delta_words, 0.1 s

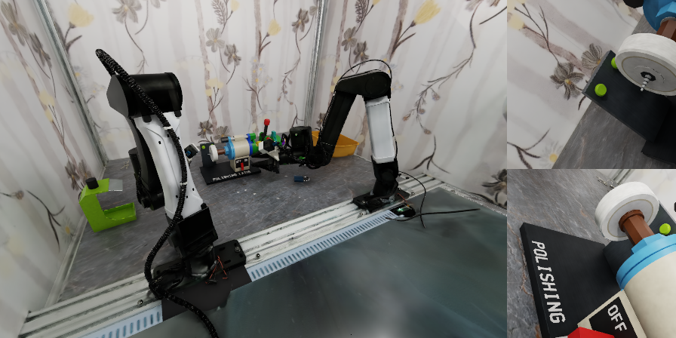R 5 344 694, -97 20 16, 1 -61 79, 33. L -236 306 632, 24 3 97, 62 76 -18, 38. Camera 430, 0 48 88, 100 0 0

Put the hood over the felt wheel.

R right 0 tipaway 0 open 1 L left 12 up 11 near 10 tipaway 1 ccw 7 tipright 3 close 1
